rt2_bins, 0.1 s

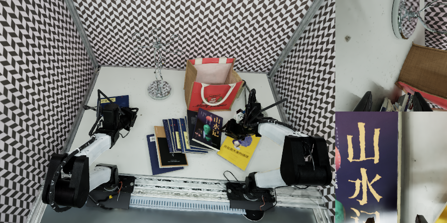R 270 -214 47, 27 49 -83, -23 -81 -55, 34. L 315 233 110, 79 -37 -50, 43 -25 87, 35. Camera -170 45 867, 55 3 -83, 6 -100 0

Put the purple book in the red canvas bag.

0 129 130 129 129 129 127 163 126 106 133 127 131 104 158
